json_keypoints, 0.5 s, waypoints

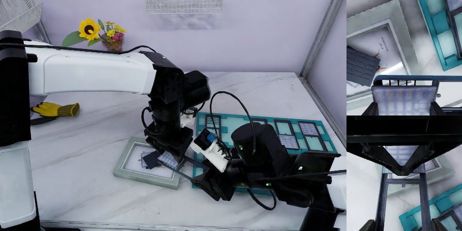R 155 -77 85, 39 68 -62, 86 -51 -1, 54. L 201 1 94, -1 -4 -100, -51 -86 3, 51. Camera -148 -32 558, 73 5 -68, 5 -100 -2
{"right": {"points": [107.8, -159.2, 158.7, 123.1, -58.9, 84.9, 186.6, -96.1, 84.2]}, "left": {"points": [202.0, 5.2, 214.1, 182.9, -29.5, 95.4, 219.1, 31.5, 93.0]}}

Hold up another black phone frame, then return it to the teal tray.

{"right": {"points": [107.8, -159.1, 158.9, 128.8, -62.1, 84.9, 181.0, -92.7, 84.4]}, "left": {"points": [202.5, 4.2, 211.0, 179.3, -35.2, 92.3, 222.2, 37.3, 89.8]}}
